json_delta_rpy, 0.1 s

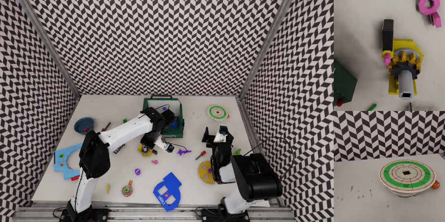R 368 -307 134, 99 -13 -10, -13 -99 -3, 94. L 312 33 113, 16 20 -97, -88 48 -5, 43. Camera -109 -52 870, 64 0 -77, 0 -100 0

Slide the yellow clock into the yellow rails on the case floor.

{"left": {"rotation": {"roll": -0.2, "pitch": 0.2, "yaw": 0.1}, "grip": 0.46}}
